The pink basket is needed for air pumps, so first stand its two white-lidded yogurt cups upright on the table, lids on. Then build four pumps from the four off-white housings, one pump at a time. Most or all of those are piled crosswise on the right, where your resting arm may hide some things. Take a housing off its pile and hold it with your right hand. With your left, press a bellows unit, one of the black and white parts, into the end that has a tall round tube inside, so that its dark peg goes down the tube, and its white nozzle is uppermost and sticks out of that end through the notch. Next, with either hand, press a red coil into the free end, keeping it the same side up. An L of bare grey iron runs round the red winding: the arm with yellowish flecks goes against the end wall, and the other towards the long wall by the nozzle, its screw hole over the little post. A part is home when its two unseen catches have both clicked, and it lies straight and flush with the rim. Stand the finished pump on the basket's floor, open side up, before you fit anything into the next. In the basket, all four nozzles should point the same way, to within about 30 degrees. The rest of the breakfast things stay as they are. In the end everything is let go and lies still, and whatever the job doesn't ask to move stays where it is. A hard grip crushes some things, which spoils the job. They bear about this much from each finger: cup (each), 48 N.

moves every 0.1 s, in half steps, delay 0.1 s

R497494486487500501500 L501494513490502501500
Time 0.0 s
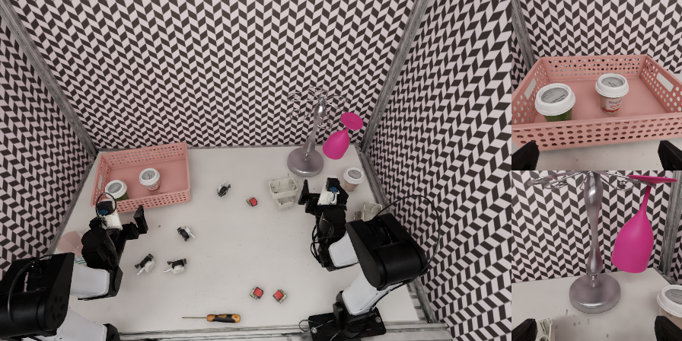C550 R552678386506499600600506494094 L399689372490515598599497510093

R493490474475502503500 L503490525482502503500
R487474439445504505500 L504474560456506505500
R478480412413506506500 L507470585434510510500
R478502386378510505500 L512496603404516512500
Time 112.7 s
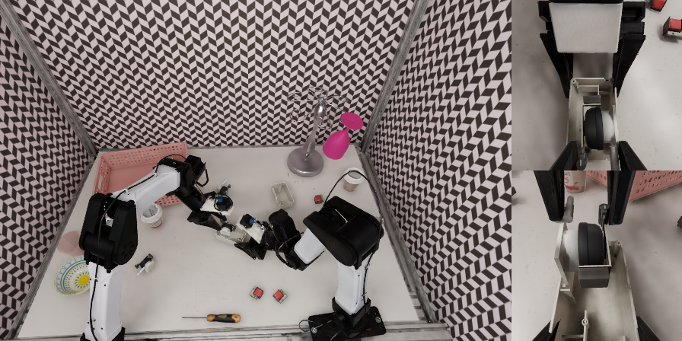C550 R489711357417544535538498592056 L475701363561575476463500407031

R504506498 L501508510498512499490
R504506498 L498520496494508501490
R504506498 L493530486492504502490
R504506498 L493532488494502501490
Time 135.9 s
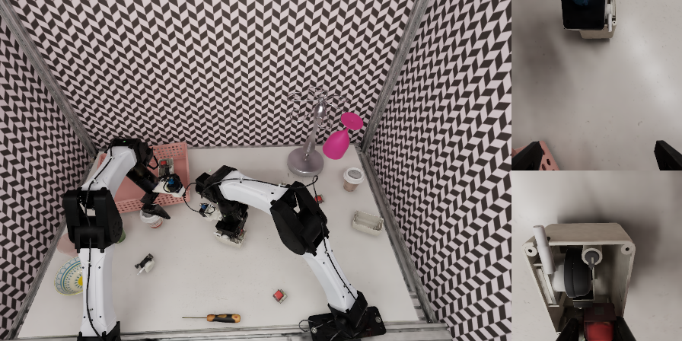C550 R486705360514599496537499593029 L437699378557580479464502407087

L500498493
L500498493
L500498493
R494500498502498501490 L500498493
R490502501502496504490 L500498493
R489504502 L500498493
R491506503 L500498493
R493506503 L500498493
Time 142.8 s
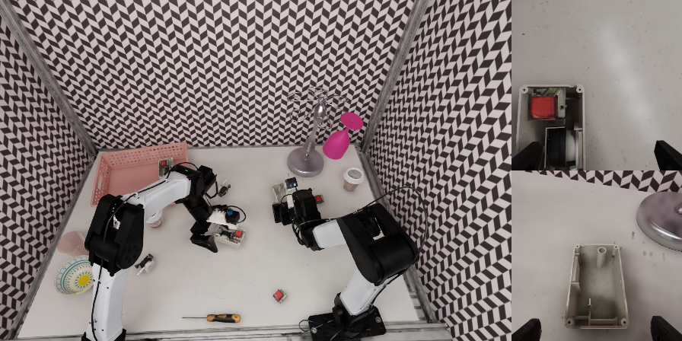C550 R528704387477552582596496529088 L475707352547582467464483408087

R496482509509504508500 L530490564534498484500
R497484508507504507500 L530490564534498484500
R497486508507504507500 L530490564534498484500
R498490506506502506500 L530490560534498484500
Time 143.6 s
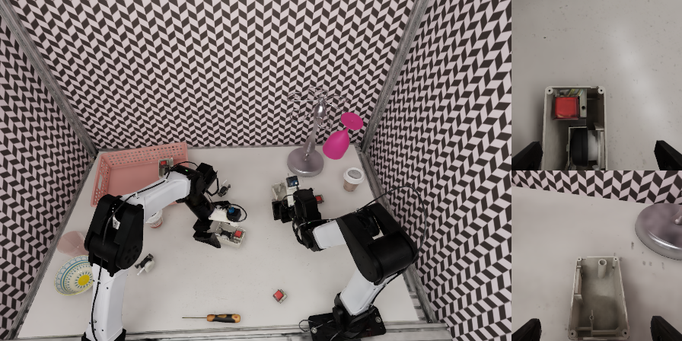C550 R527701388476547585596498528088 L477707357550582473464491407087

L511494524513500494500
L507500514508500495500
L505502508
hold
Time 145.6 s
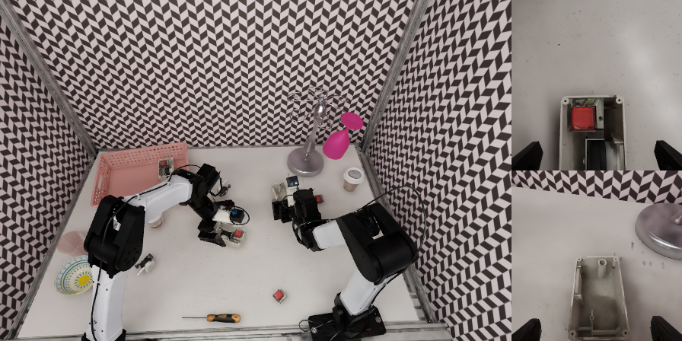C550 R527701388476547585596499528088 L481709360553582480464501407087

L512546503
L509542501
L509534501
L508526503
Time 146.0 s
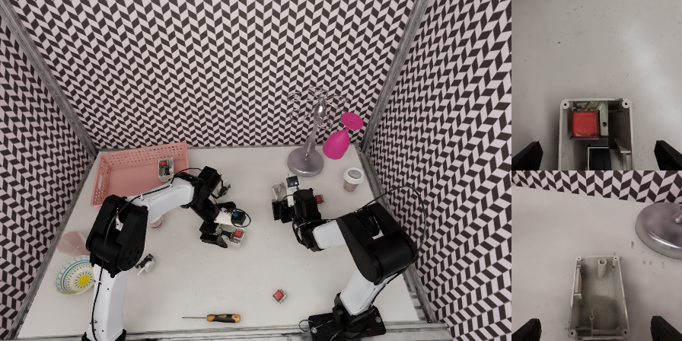C550 R527701388476547585596499528088 L482712360554582481464502407087

L506524502
L504524500
L504524500
L504522500
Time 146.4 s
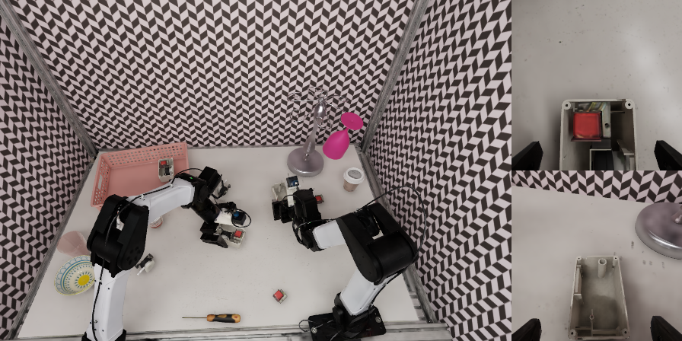C550 R527701388476547585596499528088 L482712360554582481465502407087

L504512500
L503502502
L501496503
L501496503
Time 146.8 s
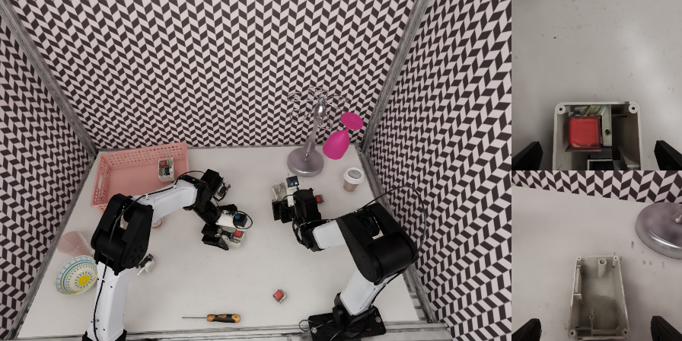C550 R527701388476547585596499528088 L483715360553582480464500407087

L501496503
L501496503
L501496503
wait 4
R503510502 L501496503502500501460
R504520505 L500498500500500500460
R503532509 L500498500500500500460
R502532516 L498500499500500500460
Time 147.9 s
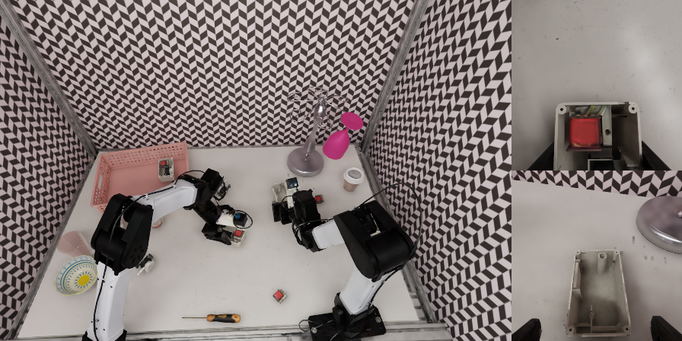C550 R527703388476548584596498528088 L483715360553582480464500407056

R499520521508500503500 L498500499500500500460
R496508521509500504500 L498500499500500500460
R495498523511500505500 L498482499
R496494524511500505500 L498466499
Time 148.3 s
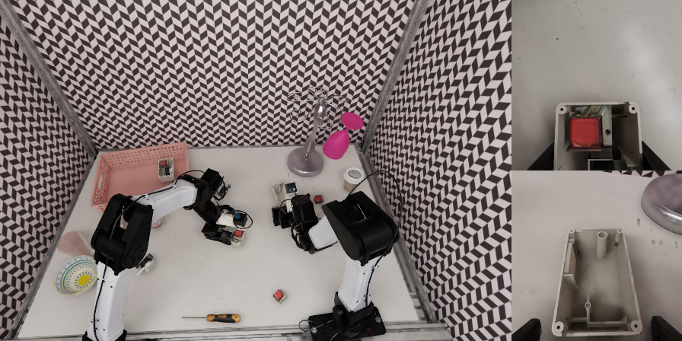C550 R528712388477552582596498528088 L483715360553582480464500407056

R496490521509500504500 L481424511498488506490
R497482519509500504500 L463388524497478512490
R497476519511500505500 L430364545496458521490
R497476519511500505500 L397352560496442528490
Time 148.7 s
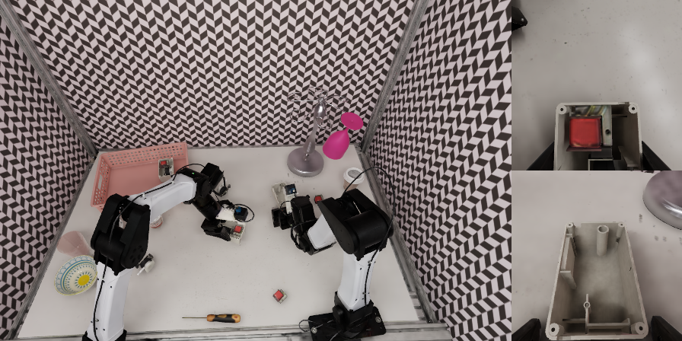C550 R527714389477551583596498528088 L482708362551584481469497405056

R498478518509500504500 L368362567493426533490
R499480516508500503500 L358376565488418537490
R497484515506500502500 L352406564486410536490
R497486512506500502500 L349430564487404535490
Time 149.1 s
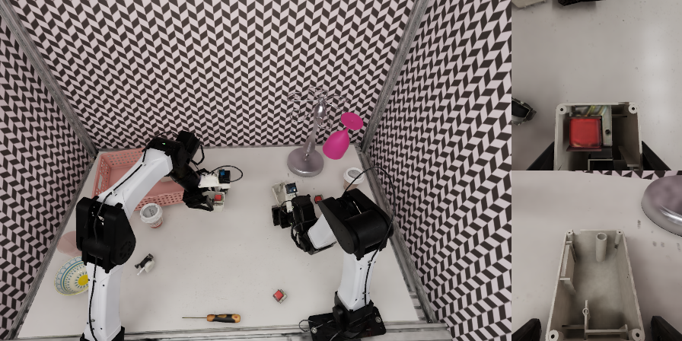C550 R528713390476549584596499528088 L465685377545589500504498400056

R497490508 L342478572487396532490
R499496502 L338512581487392527490
L336524592496388521490
L338518600505388515490
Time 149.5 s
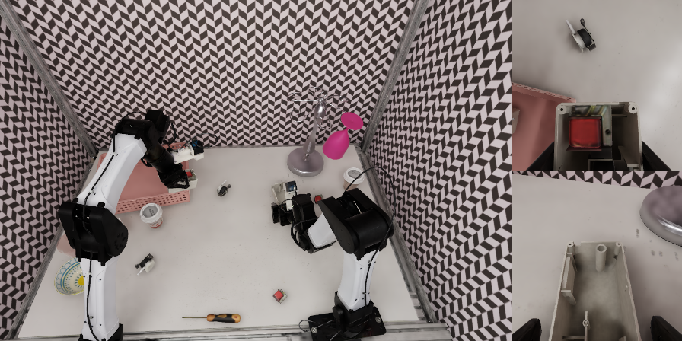C550 R527711391476547585596499528088 L441677389530594516552498415056

L339508610517388511490
L340500623527388506490
L340504626533388500490
L339510627538390496490
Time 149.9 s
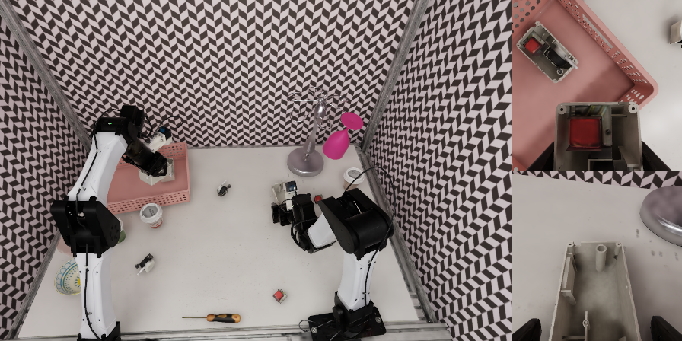C550 R527711391476547585596499528088 L420680400515595528585502448056

L349512624543396492490
L355508621547404490490
L390506600543426492490
L417510580537446495490
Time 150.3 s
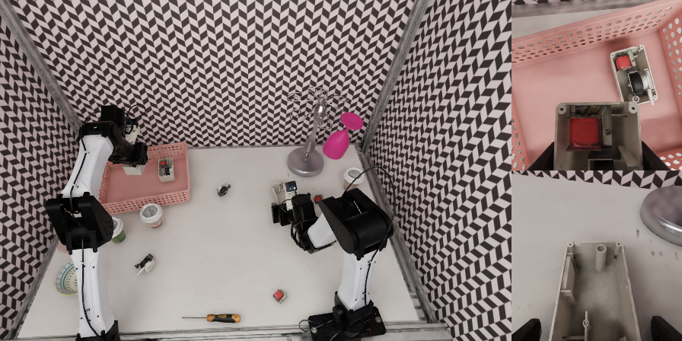C550 R527711391476547585596499528088 L397685416498589546600501501056

L450516556526466500490
L468524539519480503490
L474514529516488505490
L477498525515490507490
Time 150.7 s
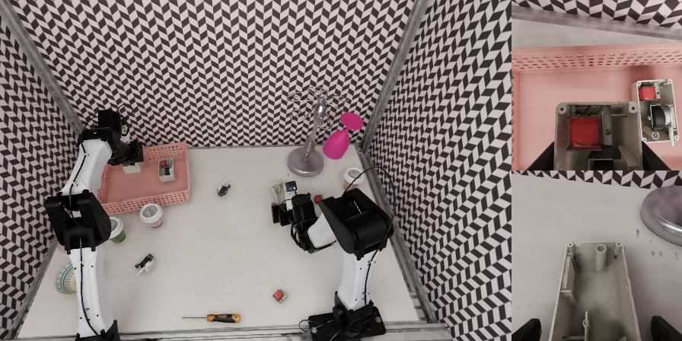C550 R527711391476547585596499528088 L392689422494586551599497516056

L475472527516492508490
L477466525518492509490
L478468524516494508490
L477470521513494509490
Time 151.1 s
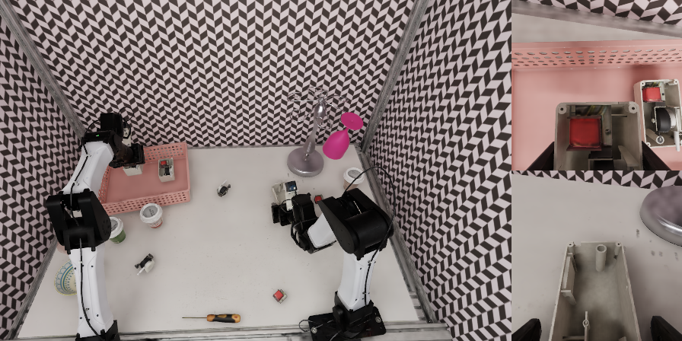C550 R527711391476547585596499528088 L392692422494586551598497517056

L479474518512494508490
L482478512510496507490
L489482510508496503490
L492488505
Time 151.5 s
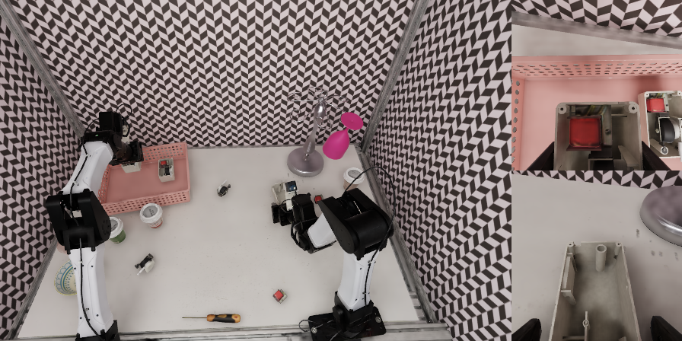C550 R527711391476547585596499528088 L389690425490583555598499520056

L498492499
L501492498
L503494499
L503494499
L503494499
L503494499
L503494499
L503494499
L504494498
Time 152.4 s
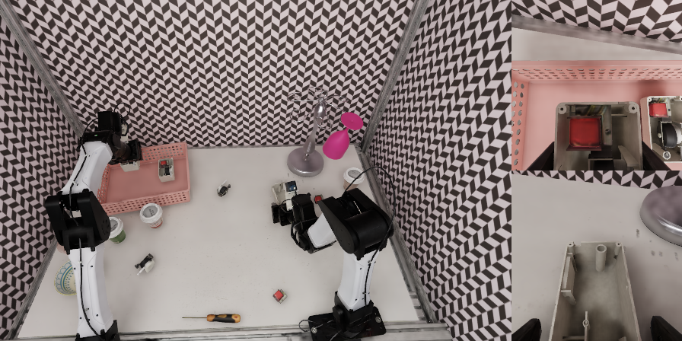C550 R527711391476547585596499528088 L388690425489582556598499521056

L502496497
L502498497
L502498497
L502498497
L502498497
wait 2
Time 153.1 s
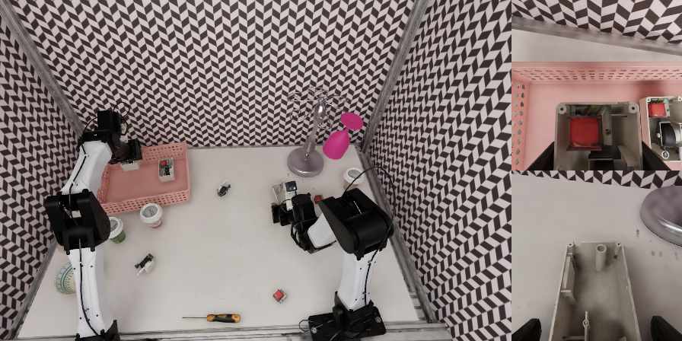C550 R527711391476547585596499528088 L388689425489582556598499521056

L501504498
L501506498
L501506498
R500502500500500500460 L501520506
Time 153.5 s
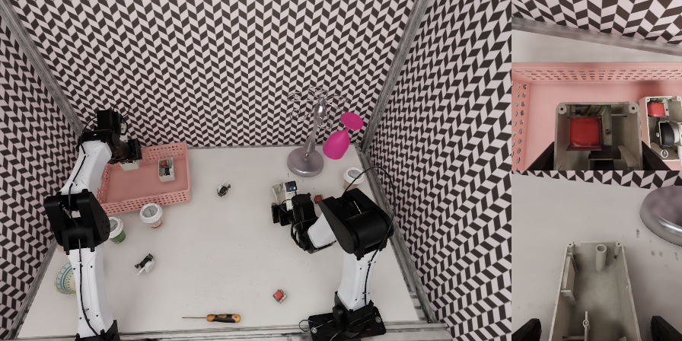C550 R527711391476547585596499528088 L388688425489582556598499521056

R500500500500500500460 L501534513
R500500500500500500460 L501556520
R500500500500500500460 L503578528
R500500500500500500460 L503596525
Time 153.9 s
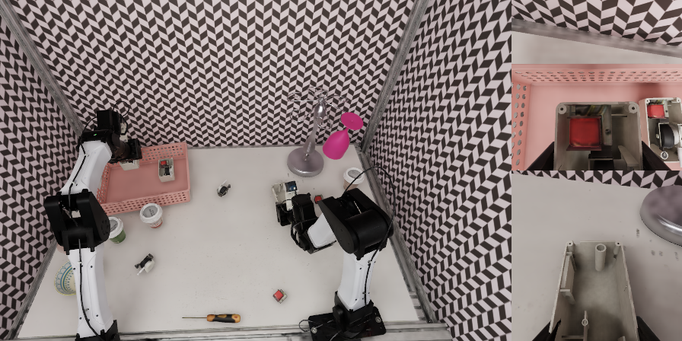C550 R527711391476547585596499528056 L388688426489581557598499521056

R500500500500500500460 L502608523
R500482500 L502616516
R500464500 L502614516
R479434481495488497490 L502604516
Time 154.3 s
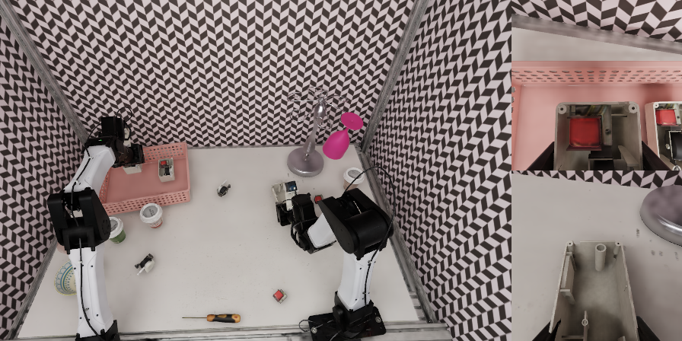C550 R527711391476547585596499528056 L388696427489581557598499521056

R458404466492474495490 L502596516
R423404438492452495490 L502588516
R391426415488432492490 L502582511
R378474390487418491490 L502580511
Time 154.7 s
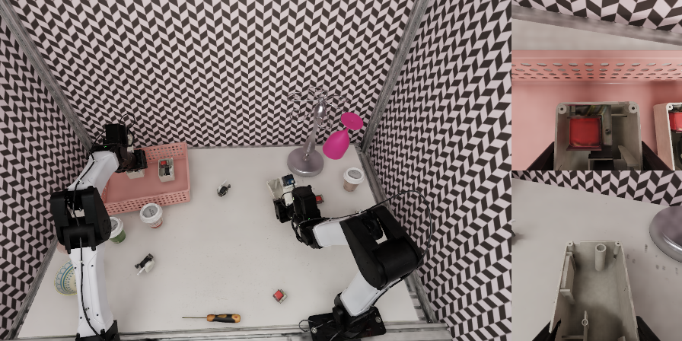C550 R524699387470549582593498536056 L388702427489581557598499521056

R376500379485412493490 L505580508
R377508380496412502490 L503574507
R374504381507412512490 L504570505493502500490
R388514397514422519490 L502564504493502500514
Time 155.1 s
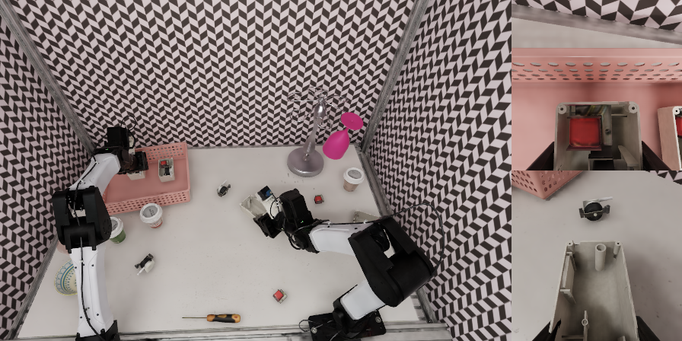C550 R504699369439557556568500574056 L388705428489580558598499521056

R403526414518434521490 L503562502493502500514
R434530451518458521490 L503560502493502500513
R455518481519474519490 L504562500493502500500
R469498504519486519490 L505544496491500499500
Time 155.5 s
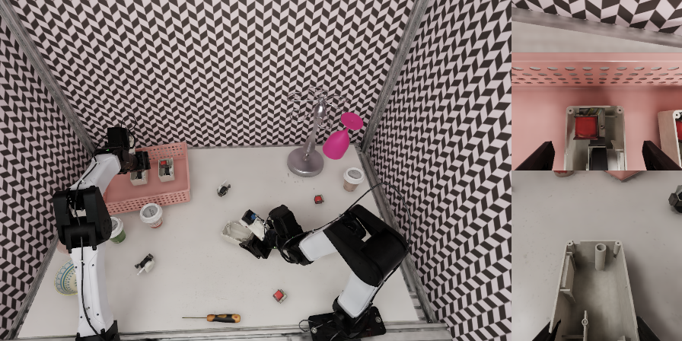C550 R494709357425555535544503590056 L388705429488580560598499521068

R482502503513492513490 L503514492491500499500
R489506498509494508490 L503466485494502498500
R493510496507496504490 L504424483
R496508495 L512394448500512500500
